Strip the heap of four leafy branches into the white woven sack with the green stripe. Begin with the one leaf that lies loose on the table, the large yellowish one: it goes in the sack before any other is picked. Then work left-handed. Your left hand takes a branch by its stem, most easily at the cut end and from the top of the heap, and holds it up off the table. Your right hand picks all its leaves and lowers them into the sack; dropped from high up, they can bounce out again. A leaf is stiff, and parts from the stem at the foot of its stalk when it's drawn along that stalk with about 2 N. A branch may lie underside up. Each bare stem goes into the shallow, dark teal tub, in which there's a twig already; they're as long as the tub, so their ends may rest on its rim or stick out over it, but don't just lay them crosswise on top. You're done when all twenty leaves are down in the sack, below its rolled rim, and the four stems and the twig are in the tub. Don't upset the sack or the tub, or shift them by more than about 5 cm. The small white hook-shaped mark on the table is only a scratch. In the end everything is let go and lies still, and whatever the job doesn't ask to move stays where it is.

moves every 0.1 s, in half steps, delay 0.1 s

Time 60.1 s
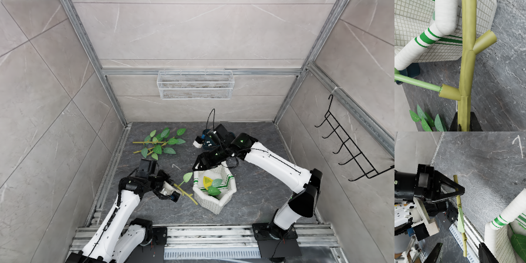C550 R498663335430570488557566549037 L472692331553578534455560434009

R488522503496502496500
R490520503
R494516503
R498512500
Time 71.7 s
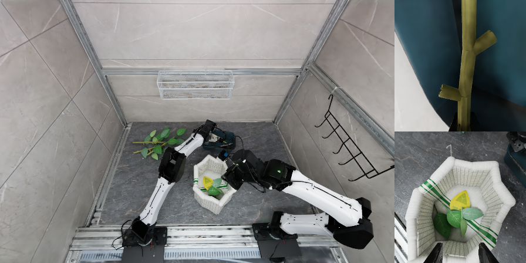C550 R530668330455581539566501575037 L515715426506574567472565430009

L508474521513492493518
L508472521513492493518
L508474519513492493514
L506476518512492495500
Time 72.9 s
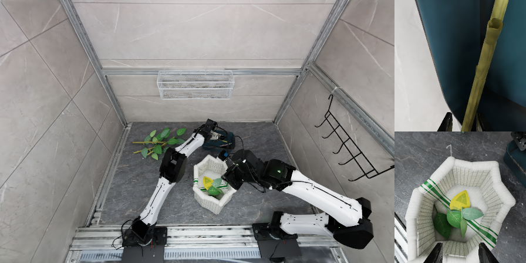C550 R530668330455581539566501575037 L516712428505570571477570433025

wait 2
L494472478493500495500
L488442455487498489500
L463420447479496488500
L443394445477496484500
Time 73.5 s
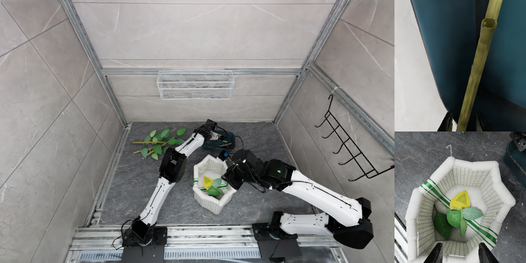C550 R530668330455581539566501575037 L516712426505572569479568430025

L424390461478496484500
L407410472479496488500
L394440479479496492500
L396460479480498496500
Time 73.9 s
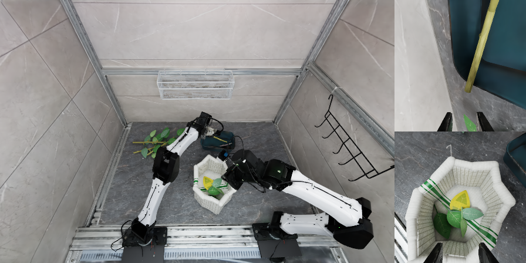C550 R530668330455581539566501575037 L504699423507578563486563424025

L425466474484502495500
L429466470484504497500
L423468471486506497500
L411470470484506499500
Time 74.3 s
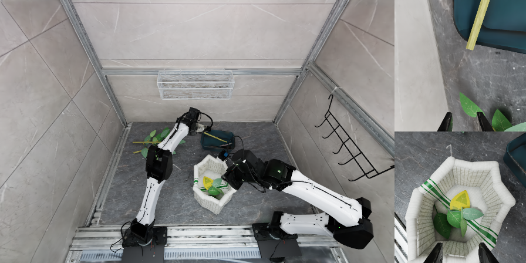C550 R530668330455581539566501575037 L492697424507581558490558419025

L431472472488508499500
L427470474490506499500
L427476470488508499500
L415476467486508499500
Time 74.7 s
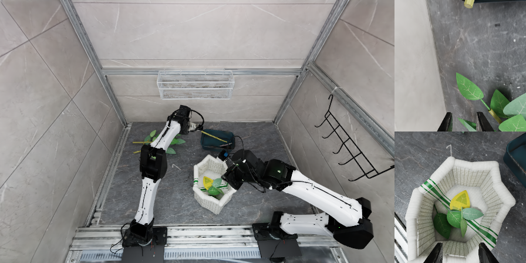C550 R530668330455581539566501575037 L480696424506584555491555417025

L439474469490508497500
L429476470490508499500
L429478468490508497500
L417480467488508497500
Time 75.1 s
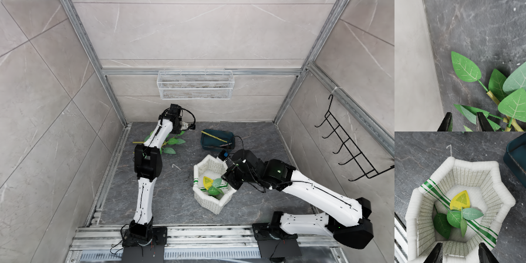C550 R530668330455581539566501575037 L469696424506585552492552415025

L441480465490508497500
L433480466490508499500
L432480462490510497500
L424480461488510497500
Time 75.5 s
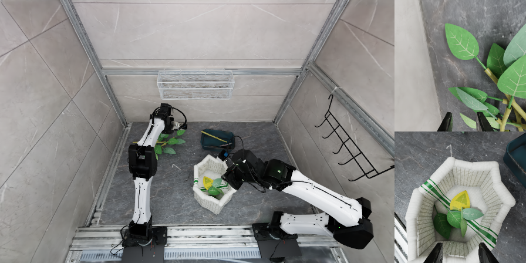C550 R530668330455580539566501575037 L457697424505587549493549413025

L445480463490510497500
L437480463490508497500
L437480463490508497500
L426482462490508495500
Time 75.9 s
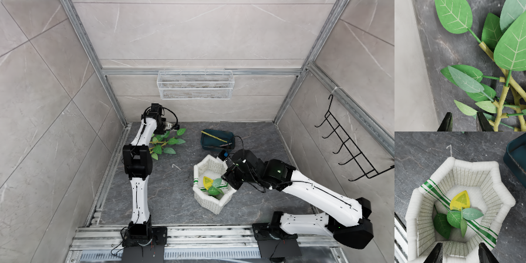C550 R530668330455580539566501575037 L445698422505589545493545411025

L449478466492508495500
L441482469492508495500
L441488467492510495500
L431496466489510493500
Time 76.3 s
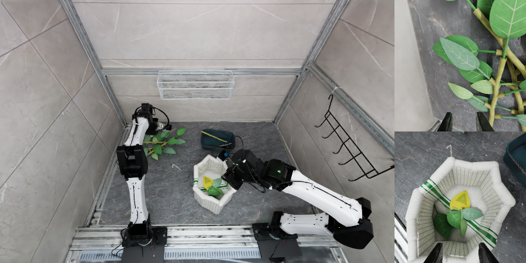C550 R530668330455580539566501575037 L433696421504590544494544411025

L453504466487510493500
L445512467487508493500
L447526465485508491500
L447534465483508491500
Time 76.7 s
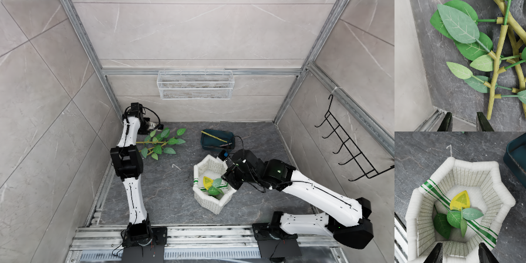C550 R530668330455580539566501575037 L422696419504590543495544410025

L441542463483508489500
L432542462483508489500
L446536463485508489500
L457536466485508489500
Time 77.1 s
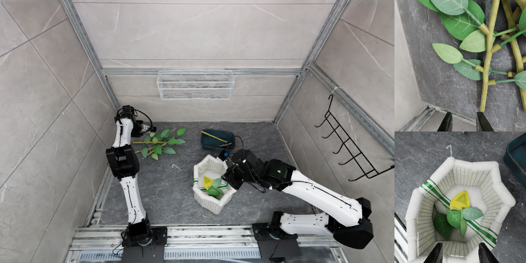C550 R530668330455580539566501575037 L409701417504592540497540408025

L471534466487510489500
L483528471489510489500
L489528471489510489500
L490526473489508489500
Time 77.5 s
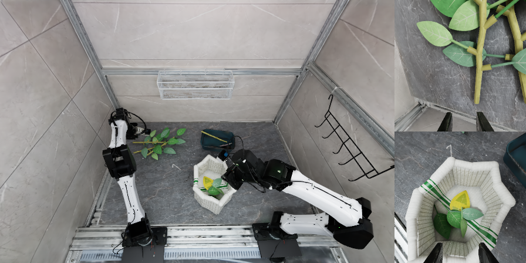C550 R530668330455580539566501575037 L403705416505592538496538408025

L492522473491506489500
L492522473491506489500
L496520472491506489500
L500522474491506487500
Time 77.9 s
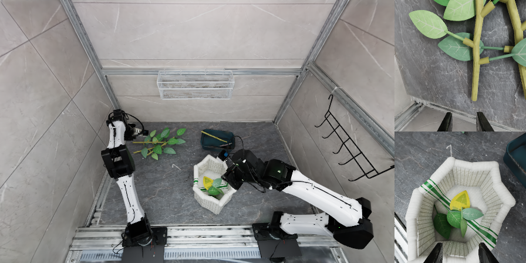C550 R530668330455580539566501575037 L400706415505593537496538407025

L502524476491506487500
L502522476491506489500
L502518478491506489500
L504514478491506489500
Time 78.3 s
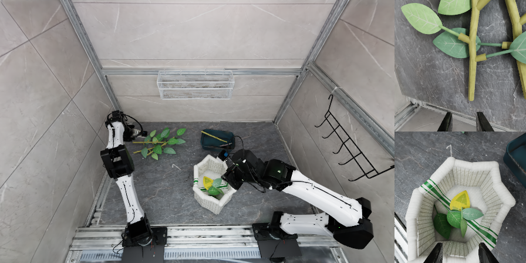C550 R530668330455580539566501575037 L398708415506593536497537407025

L504514478491506489500
L506516473491506489500
L508514473491506489500
L510512475491506489500
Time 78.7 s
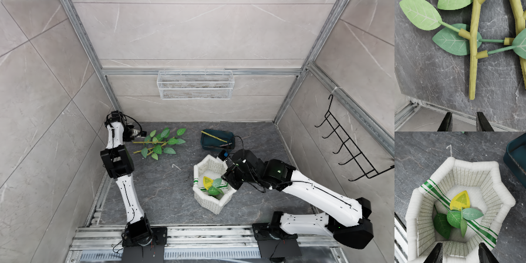C550 R530668330455580539566501575037 L397709415506593537497537407025

L512512475491506489500
L512512475491506489500
L512512475491506489500
L510512477491506491500
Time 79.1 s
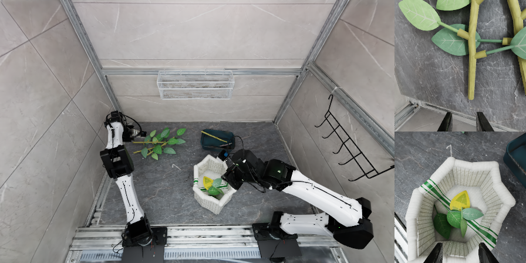C550 R530668330455580539566501575037 L398709414507593536496536407025

L509510483493504493500
L507508489495502494500
L505506493
L502504498
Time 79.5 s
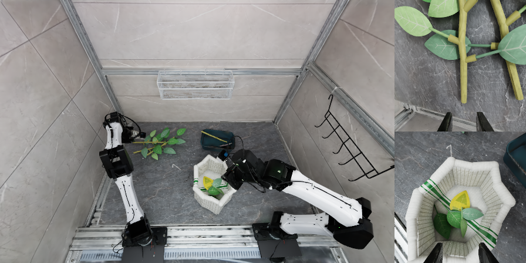C550 R530668330455580539566501575037 L399710412512594533496534406025

L502504498
hold
hold
hold
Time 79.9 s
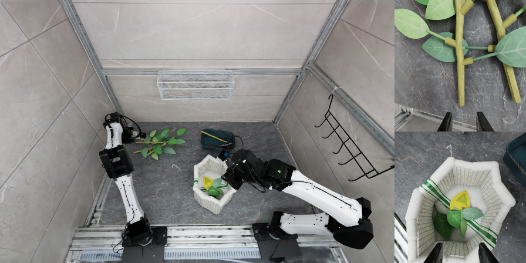C550 R530668330455580539566501575037 L399711412512594532496533406025

L498494504
L496494504
L498494504
L498494504
L498494504
L499514514502500500500
L502534522502502498500
L503554530
L505566534
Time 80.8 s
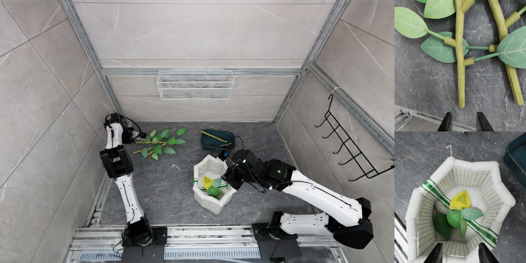C550 R530668330455581539566501575037 L398714413513594532496533406025

L505560532
L503546532
L505528530506500499500
L506518528506500499500
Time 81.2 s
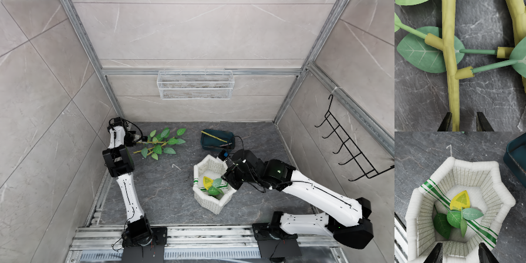C550 R530668330455581539566501575037 L398724415513594530496531405025

L510510521
L510504517
L509500515
L511500513
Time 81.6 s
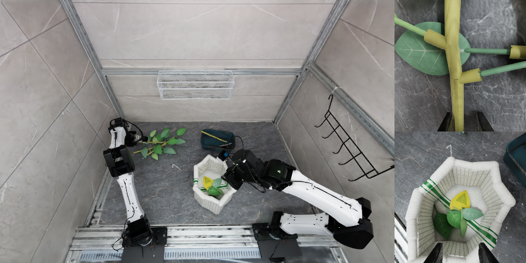C550 R530668330455581539566501575037 L397725417513594532496533406025

L511502511
L513504509
L511504507502500498475
L507502505502500498475
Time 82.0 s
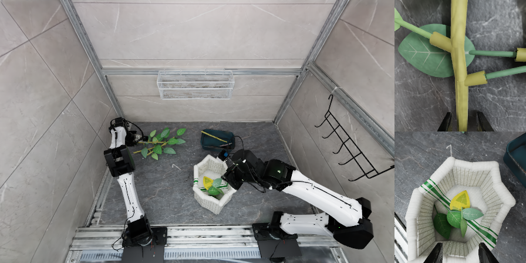C550 R530668330455580539566501575037 L398725417513594532496533406017

L502500502502500498491
L498500500500500500492
L498500500500500500492
L498500500500500500492
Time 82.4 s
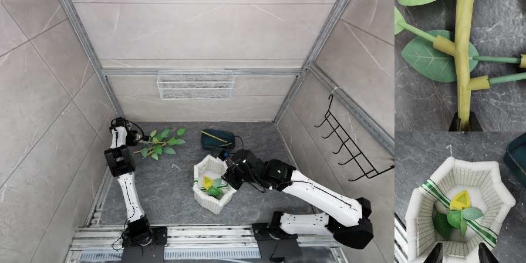C550 R530668330455580539566501575037 L399726418514593533496534406009

L497482492
L499464484
L497422468
L498380454
L500384458
L499400470
L496430480
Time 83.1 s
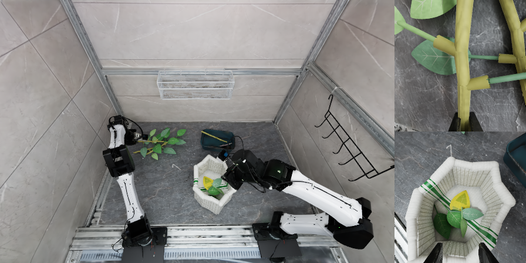C550 R530668330455580539566501575037 L400718415514594531496532405009

L497456484
L495460486
L495460488
L493460491
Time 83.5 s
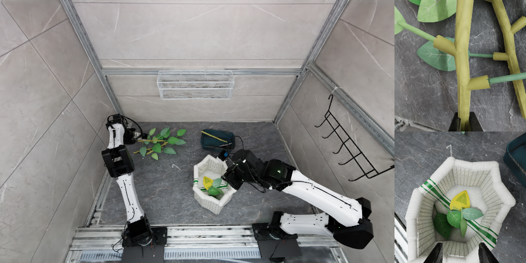C550 R530668330455580539566501575037 L400716413515594531497531405009

L496462496506502501492
L498474500
L502492500
L502506500
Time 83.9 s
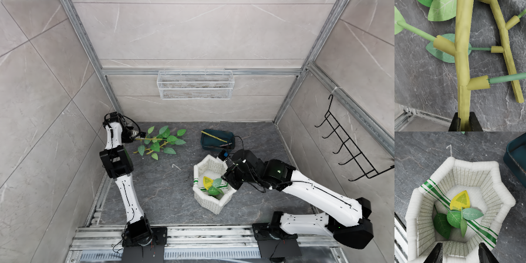C550 R530668330455580539566501575037 L399709413514593533496534406009

L502510500
L502510500
L502510500
L502510500
L502510500
L502510500
L502508500
L500508500
L500506500
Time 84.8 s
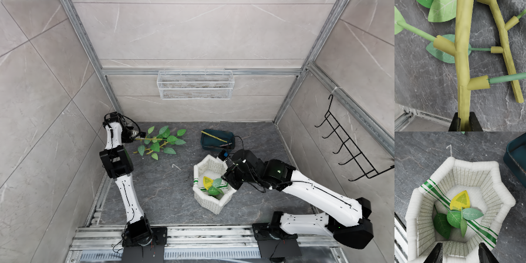C550 R530668330455580539566501575037 L399710412514593533496534406009

L500506500
L519478488501486494492
L538448475505472486492
L552428469506466481492
L555406483515466485492
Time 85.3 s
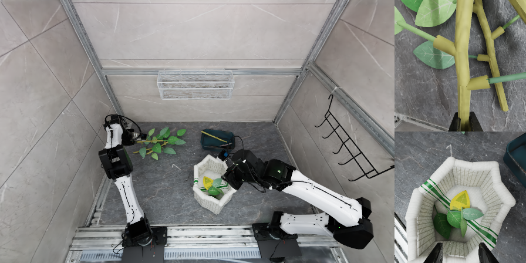C550 R530668330455580539566501575037 L403710406517594530506529404009

L560412495519470486492
L563438490513472485492
L561456487509472483492
L559460487506474481492
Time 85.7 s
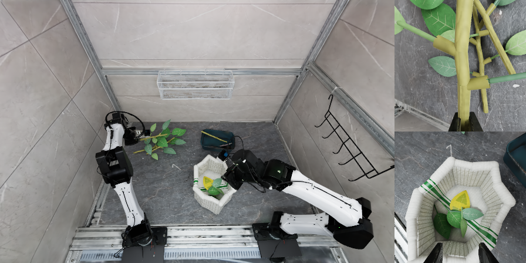C550 R530668330455580539566501575037 L413700402519591536519533408009

L557456485508474481492
L559452485511474483492
L561452485511474483492
L561452485510476481492
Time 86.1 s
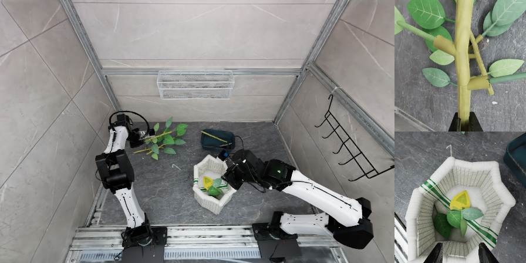C550 R530668330455580539566501575037 L422697397522590538532530410009

L561454487510476481492
L559458485508476479492
L559460483508476479492
L559458483508476479492
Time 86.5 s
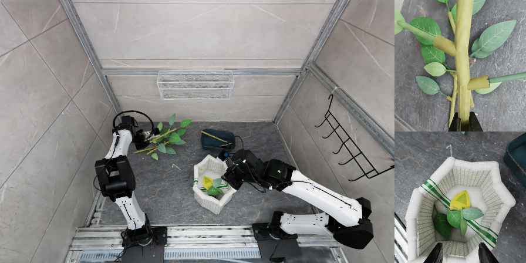C550 R530668330455580539566501575037 L431693392526588541541528413009

L559460483508476479492
L559460483510476479492
L561462483510476479492
L559462483510476479492
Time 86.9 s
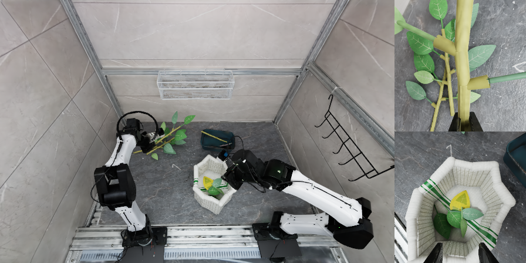C550 R530668330455580539566501575037 L440690386530585544552524418009

L559460485510478479492
L557462485510476479492
L557464485510476477492
L557464485510476477492
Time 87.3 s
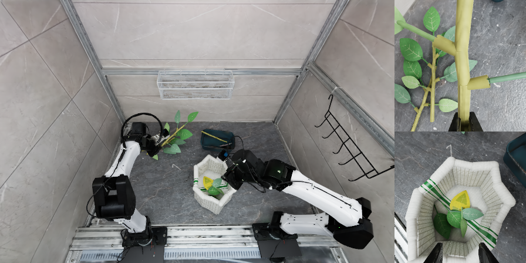C550 R530668330455580539566501575037 L450687380534582547561519423009

L555464485512476479492
L555464487512476479492
L534468499513480485492
L527470506513478489492
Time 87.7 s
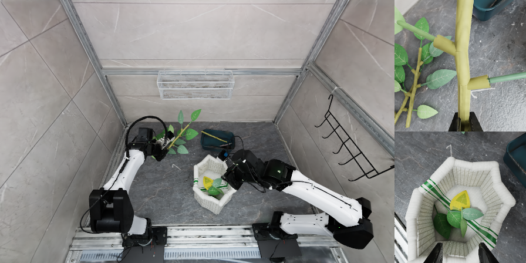C550 R530668330455580539566501575037 L462685372540577549568511428009

L523472508511478491492
L524474504511480491492
L517474509512484495492
L507474513514482495492
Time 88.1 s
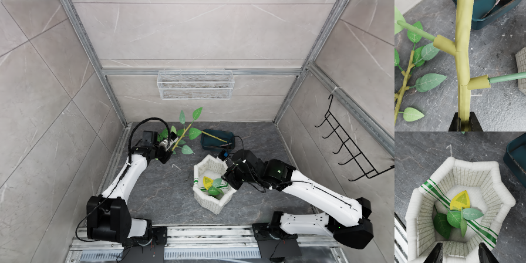C550 R530668330455580539566501575037 L466684370541576551572507431009

L505476516514482497492
L507476513514484497492
L509474515514486497492
L507472515514486497492
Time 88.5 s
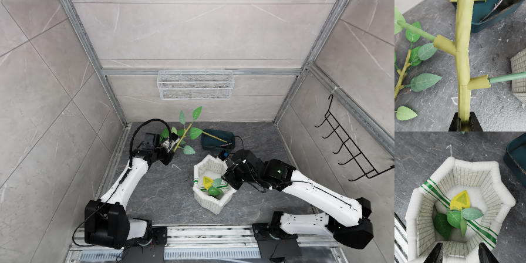C550 R530668330455580539566501575037 L469683368541574553575505434009

L507474515514486497492
L507476513514486499492
L502476518514488499492
L496476522514488501492
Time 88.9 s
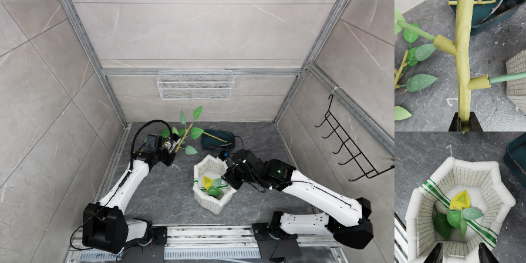C550 R530668330455580539566501575037 L471683366541574554577503436009

L492476527514490501492
L492478525514490503492
L494478525514492503492
L494478525514492503492
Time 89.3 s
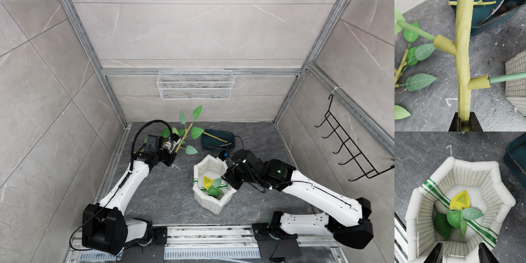C550 R530668330455580539566501575037 L471682367540573555578504438009

L496478522514494501492
L497482516510496501492
L499488510508498499492
L500494504
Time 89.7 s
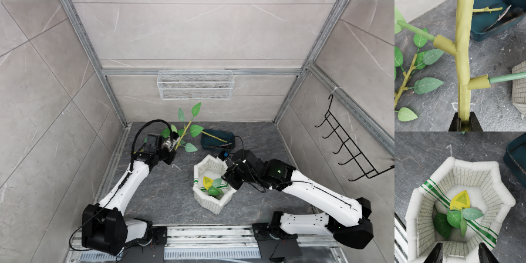C550 R530668330455580539566501575037 L470680369538570560580508440009

hold
hold
L500504498
L500504496
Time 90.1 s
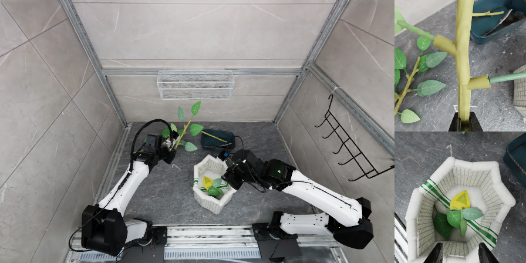C550 R530668330455580539566501575037 L470679370538569561580508440009

L500504496
L500504496
L500504498
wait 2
R487494511501508512500
R474488522502516526500
R461482534503522538500
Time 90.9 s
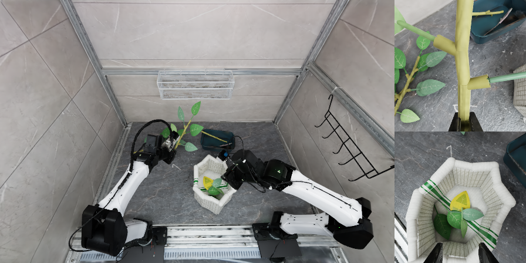C550 R529669331454579540568502574037 L470679370538569561580508440009

R454474542504526544500
R450466547504528550500
R448462549505530552500
R450462551505532554500
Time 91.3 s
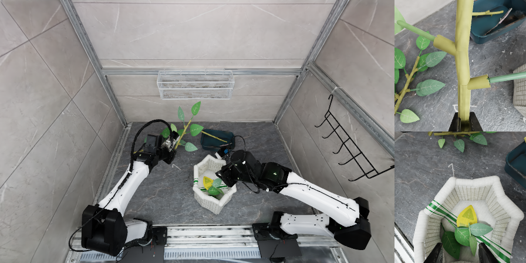C550 R524668334446571545573513567037 L470679370538569561580508440009

R451458555507532554500
R451456557507532556500
R451456559507532556500
R451458559505532556500
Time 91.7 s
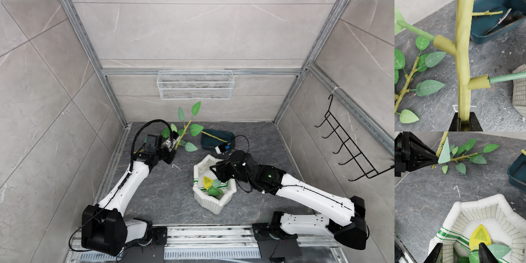C550 R516665341437556555577531556037 L471679370539569561580508440009

R453458560505532554500
R455456560505532556500
R459454560505530556500
R463458554505528554500
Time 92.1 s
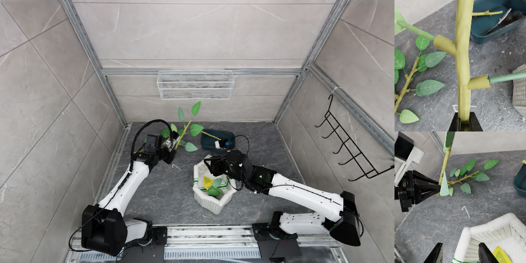C550 R510663349435542564575547546037 L471679370539569561580508440009

R464460549505526552500
R470464543504524546500
R473468537506522542500
R478474528505518536500
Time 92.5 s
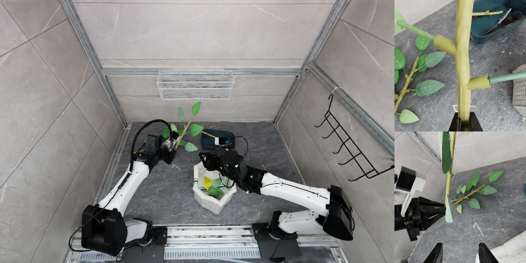C550 R505661354436529571570561538037 L471679370539569561580508440009

R484478523505514530500
R478486526504510522500
R472492529503508516500
R461500534503506512500
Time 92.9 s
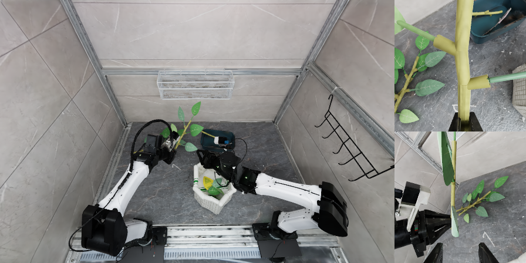C550 R503661357436523574566566536037 L471680369539570561580508440009

R455498536503506510500
R451484538505504512500
R451474538507504513500
R459472536507504513500
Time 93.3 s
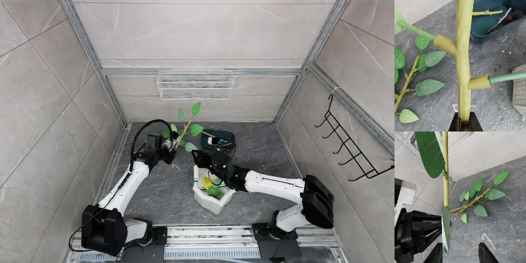C550 R497666361437526574567566534037 L471680369539570560580508440009

R463476531507504513500
R472476527507504511500
R478474524507504511500
R486470519507504511462
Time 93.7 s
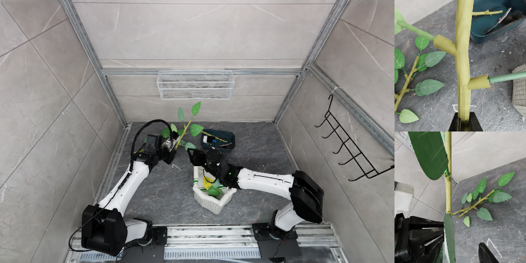C550 R492668364437525574566567534037 L471680369539570560580508440009

R489468517507504511462
R495472516505504510484
R504488520502506504495
R504488520502506504495
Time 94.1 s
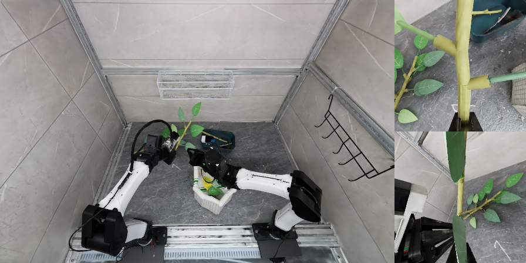C550 R489665363435521573563568537006 L471680369539570560579507440009

R504488520502506504495
R517476511504512502495
R530464501504516500495
R542458494506518497495
R549450488506522497495
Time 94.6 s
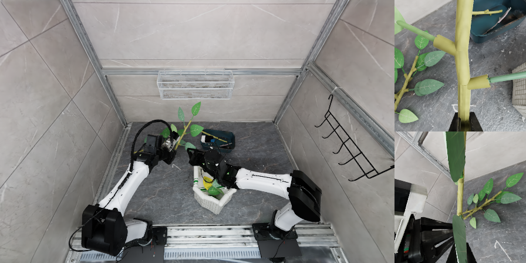C550 R489665363435522573564568536006 L471680369539570560579507439009

R553448487506522497495 L496498502
R551446487508522499495 L490500503500494504492
R543450492508518503495 L482502506501492506492
R538452497508518505495 L477502508499488508492
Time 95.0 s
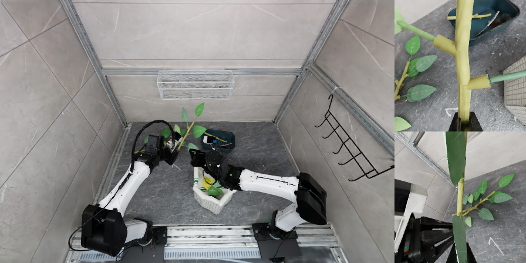C550 R493663360440524576568565533006 L474679368544568558576506436009

R532456499508514505495 L479504508499490506492
R518472494504506504495 L504498500
R509482491 L518492498499506494492
R507484489 L518492498501506494492
